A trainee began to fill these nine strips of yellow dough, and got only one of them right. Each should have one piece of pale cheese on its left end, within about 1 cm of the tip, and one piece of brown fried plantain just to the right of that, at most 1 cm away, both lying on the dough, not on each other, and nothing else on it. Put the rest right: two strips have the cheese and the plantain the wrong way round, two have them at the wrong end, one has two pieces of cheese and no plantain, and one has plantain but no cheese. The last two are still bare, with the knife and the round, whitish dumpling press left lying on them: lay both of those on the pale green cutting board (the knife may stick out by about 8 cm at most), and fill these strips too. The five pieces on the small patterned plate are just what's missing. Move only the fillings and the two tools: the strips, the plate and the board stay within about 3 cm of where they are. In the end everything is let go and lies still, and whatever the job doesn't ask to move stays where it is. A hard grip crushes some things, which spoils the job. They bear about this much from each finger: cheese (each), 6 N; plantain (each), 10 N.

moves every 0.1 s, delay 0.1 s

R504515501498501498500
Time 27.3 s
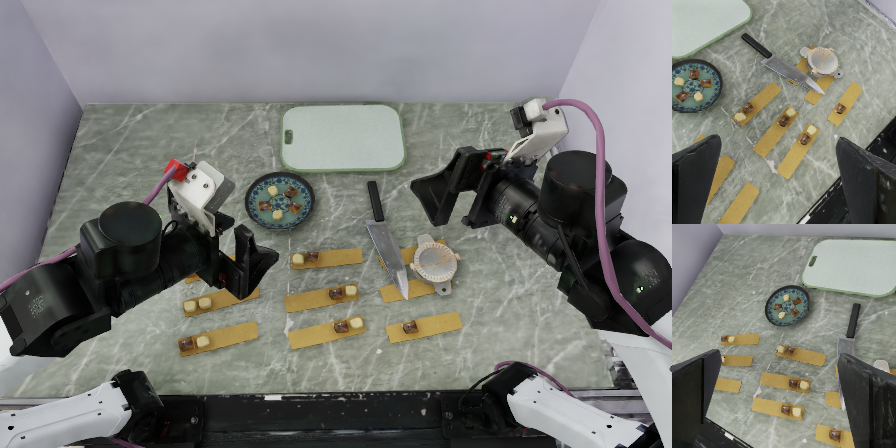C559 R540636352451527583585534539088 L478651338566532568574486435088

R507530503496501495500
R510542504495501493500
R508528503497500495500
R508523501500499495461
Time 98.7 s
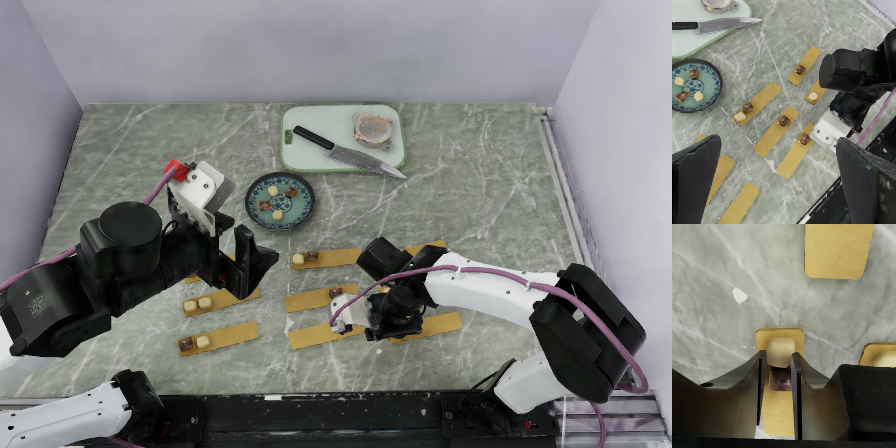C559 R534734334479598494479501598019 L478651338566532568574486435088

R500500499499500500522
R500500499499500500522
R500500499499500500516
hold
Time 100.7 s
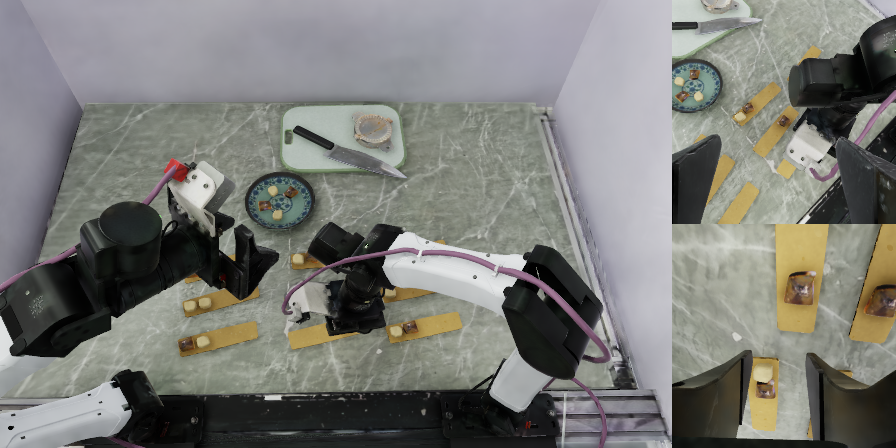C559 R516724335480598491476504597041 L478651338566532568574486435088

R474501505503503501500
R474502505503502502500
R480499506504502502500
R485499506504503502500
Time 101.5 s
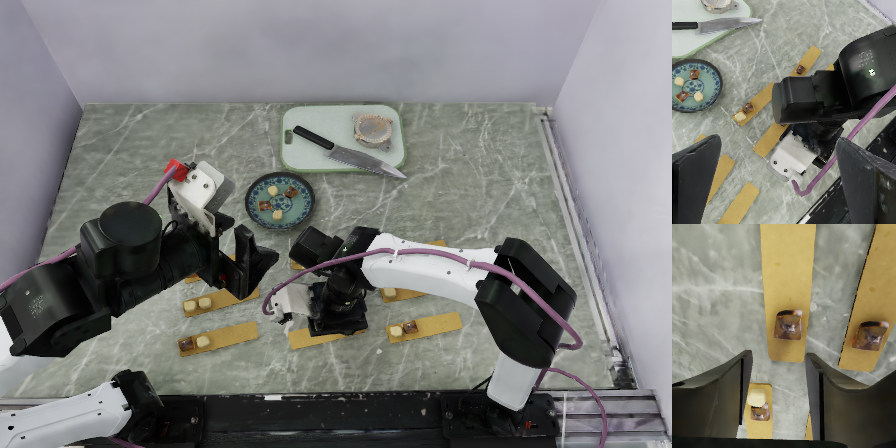C559 R509728336479597491476504597041 L478651338566532568574486435088

R496508502503502500500
R498507501
R499505501
R499503501
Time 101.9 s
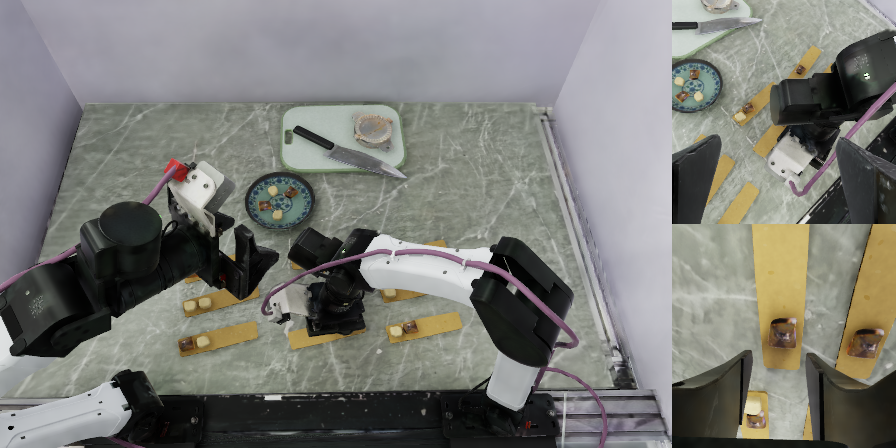C559 R509729337478597491477503597041 L478651338566532568574486435088

R499502501
R499502500
R499502500
R500502500
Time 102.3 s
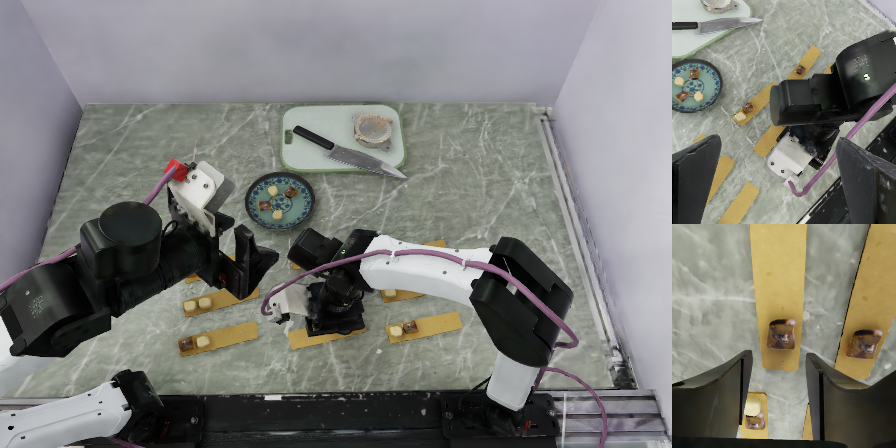C559 R508729337478597492477503597041 L478651338566532568574486435088

hold
hold
hold
hold
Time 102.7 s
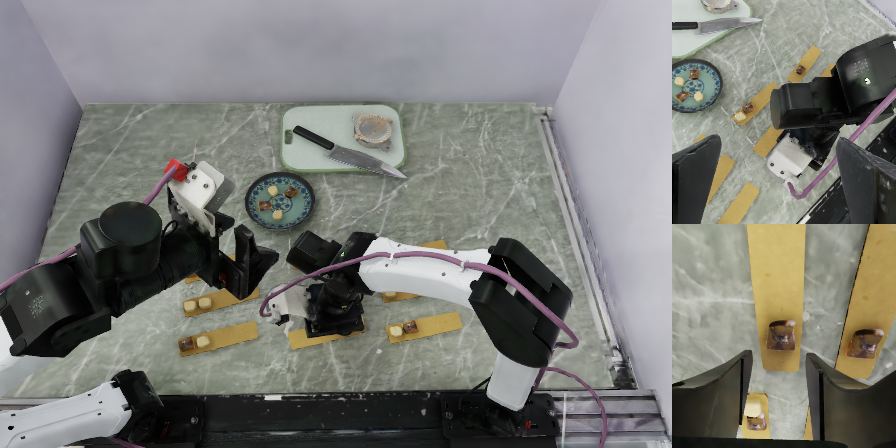C559 R508730337479598494478501598041 L478651338566532568574486435088

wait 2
R500504500499501500500
R500507499
R499509499499502500500
R499510499499503500500
R498509500500503501500
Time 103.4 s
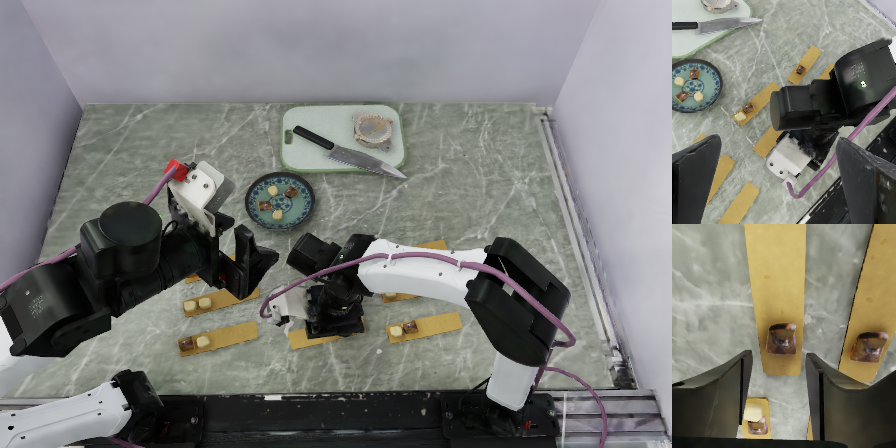C559 R509732337480598494480502598041 L478651338566532568574486435088

R498509500500503501500
R498506500
R498503501
R498501501
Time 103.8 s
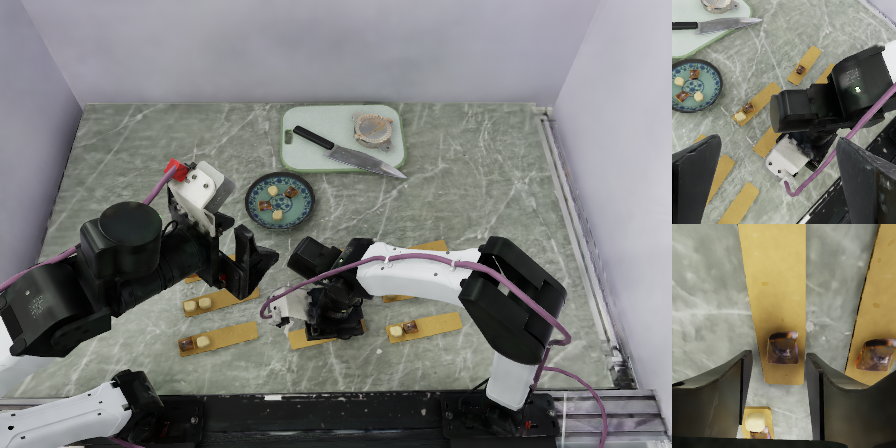C559 R509734336479598494482502598041 L478651338566532568574486435088

hold
hold
hold
hold
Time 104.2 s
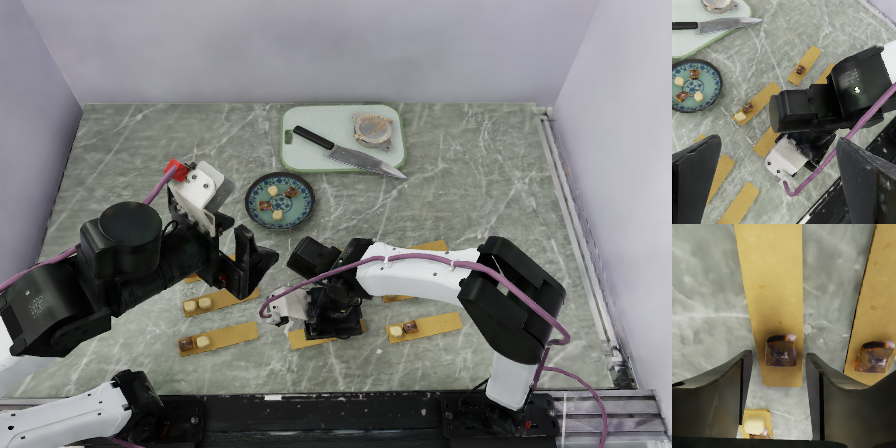C559 R508734337479598494482502598041 L478651338566532568574486435088

R500500500500500500495
R500500500500500500495
R500500500500500500495
R500500500500500500495
R500500500500500500495
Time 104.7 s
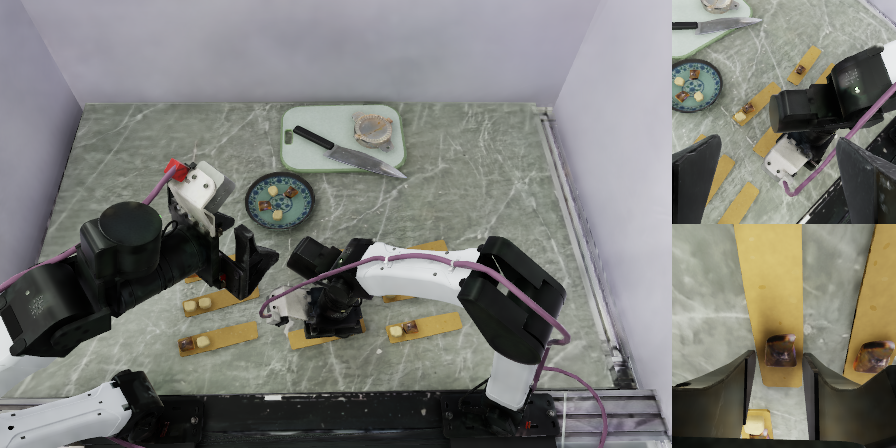C559 R508734337479598494482502598035 L478651338566532568574486435088

R500500500500500500495
R500500500500500500495
R500500500500500500495
R500500500500500500495
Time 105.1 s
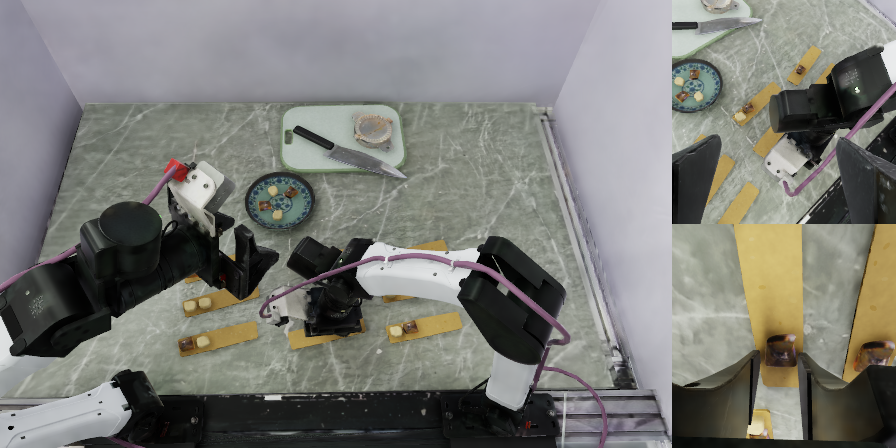C559 R508734337479598494482502598028 L478651338566532568574486435088

R500500500500500500495
R500500500500500500495
R500500500500500500495
hold
